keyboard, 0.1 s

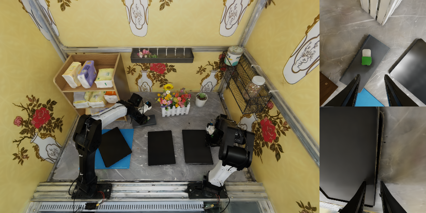R 308 863 391, -13 99 -2, 99 13 0, 30. L -123 806 552, 31 92 25, 70 -4 -71, 52. Camera 882, -1 77 64, 100 1 0

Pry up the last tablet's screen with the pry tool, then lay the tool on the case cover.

L> d1 f1 w2
